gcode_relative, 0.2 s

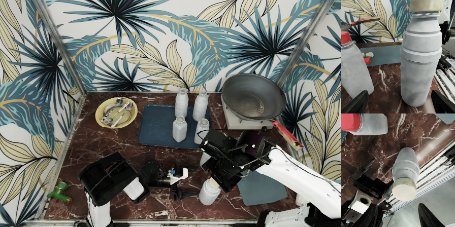R 132 -100 237, 5 14 -99, -74 -66 -13, 58. L 167 -44 99, -1 -99 -11, -100 1 -3, 89. Camera -97 51 884, 61 -1 -79, 0 -100 1

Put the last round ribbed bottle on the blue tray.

T1 G91 G1 X0.2 Y0.4 Z-0.3 A0.0 B0.0 C0.0 S58.4
T2 G91 G1 X-0.4 Y-0.1 Z-0.1 A-0.1 B-0.2 C0.0 S90.3
